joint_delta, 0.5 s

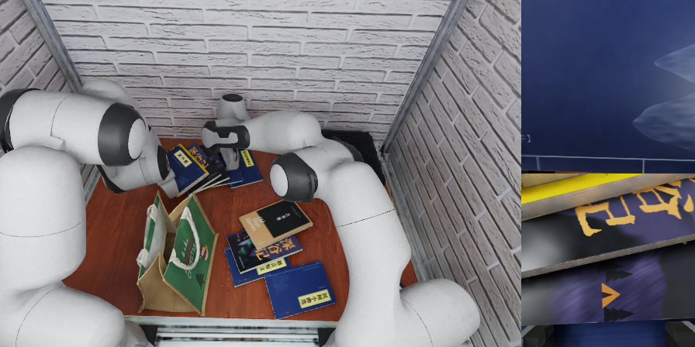R joints 21 65 13 -64 -2 128 -41, 654 88 29, -9 16 -98, 92 40 -2, 78. L joints -15 34 12 -129 -26 162 114, 529 300 16, 3 -3 -100, -76 -65 -1, 78. Camera -115 -40 891, 63 -1 -78, 1 -100 3

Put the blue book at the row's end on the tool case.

L486496518501507483500500
